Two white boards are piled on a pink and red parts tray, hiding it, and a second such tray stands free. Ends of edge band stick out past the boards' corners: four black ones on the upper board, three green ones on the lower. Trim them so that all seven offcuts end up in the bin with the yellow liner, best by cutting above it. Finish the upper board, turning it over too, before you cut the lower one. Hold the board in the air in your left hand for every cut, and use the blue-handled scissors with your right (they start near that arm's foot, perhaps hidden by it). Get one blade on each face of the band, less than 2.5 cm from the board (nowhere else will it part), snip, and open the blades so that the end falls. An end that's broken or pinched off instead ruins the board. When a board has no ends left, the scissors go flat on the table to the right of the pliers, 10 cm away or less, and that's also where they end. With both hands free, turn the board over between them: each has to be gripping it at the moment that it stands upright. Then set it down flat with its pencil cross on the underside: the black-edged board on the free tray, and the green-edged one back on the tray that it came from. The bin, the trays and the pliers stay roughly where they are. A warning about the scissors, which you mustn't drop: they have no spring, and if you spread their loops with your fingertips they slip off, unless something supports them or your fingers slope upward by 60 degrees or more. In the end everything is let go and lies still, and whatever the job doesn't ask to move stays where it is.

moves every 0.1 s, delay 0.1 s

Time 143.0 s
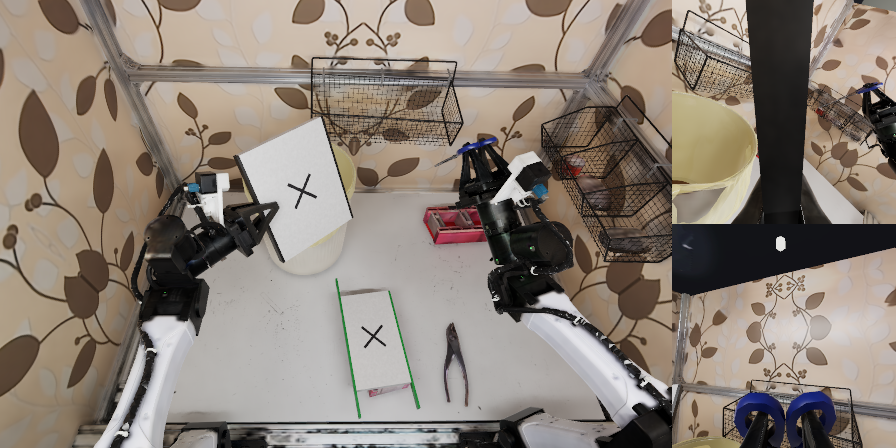C552 R560601372468447579593501538022 L474628361574495567557454432016

R518540509484507494500 L512501491499506501490
R519540508483507494500 L514501488499507501490
R517539507484507494500 L515501487499508501490
R517540507484506494500 L515502486499508502490
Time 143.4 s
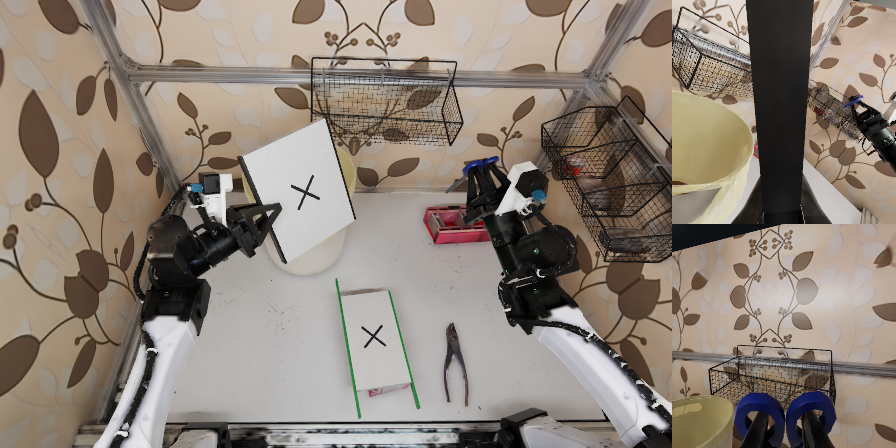C552 R566614374471465589595501532022 L476628361576495565556454431016

R517541507484506494500 L515502485498508502490
R516539507485506495500 L514501485498508502490
R515540506484506495500 L514500483499509502490
R515540505484506495500 L515498481500509501490
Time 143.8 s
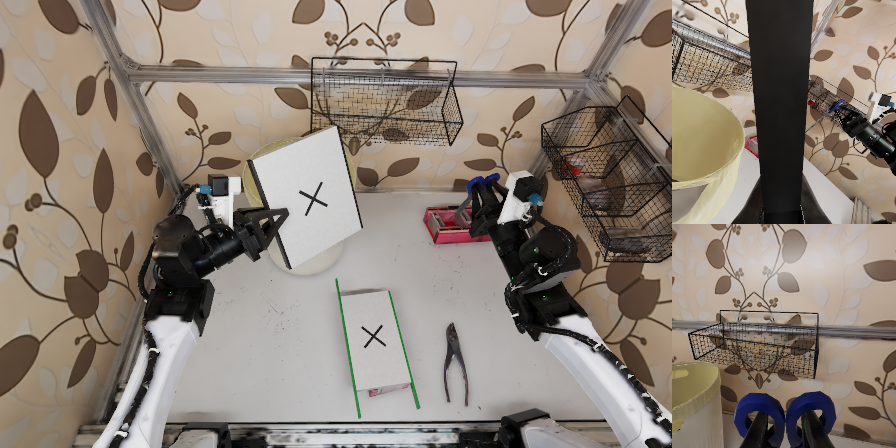C552 R572627376475483595597502526022 L479629359579497561553453429016

R515536503485505495500 L514496481500509501490
R516538502484506495500 L515496480500509501490
R517539501483506495500 L515497479500509502490
R515536501485505496500 L514497481500508502490
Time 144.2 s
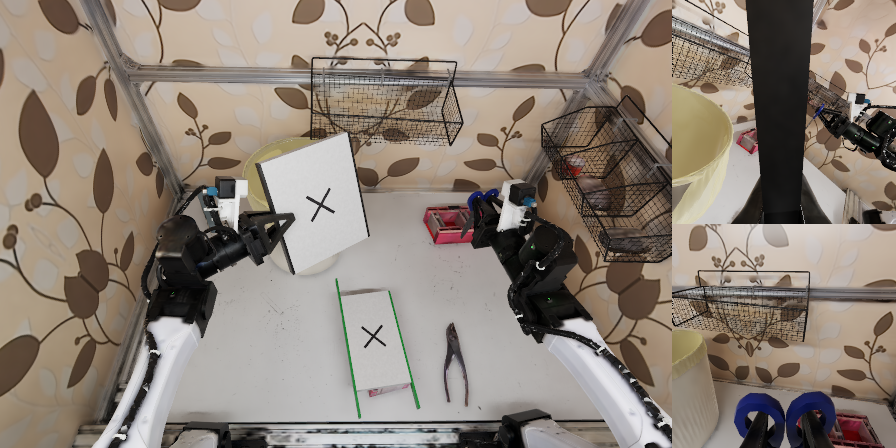C552 R576640376479503598598502521022 L483630356582498556549454426016

R516538499485505496500 L513497480499509501490
R516539496484505496500 L513497479500509501490
R515534496485505496500 L512496480500508501490
R516534493485505496500 L513496479500509501490
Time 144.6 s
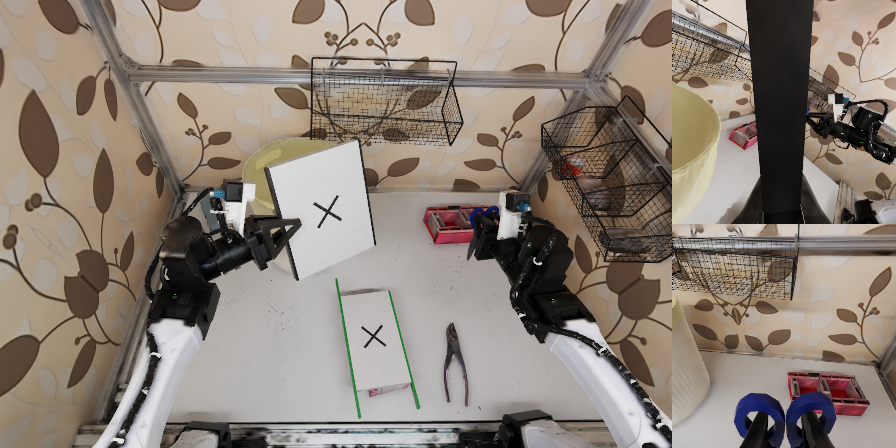C552 R581653375484522596599503516022 L486630354585499552546454424016

R517535491484505496500 L513497478499510501490
R515531491486504496500 L512498480499509501490
R515534488485504497500 L512498479499509502490
R515536486483504497500 L513497478499509502490
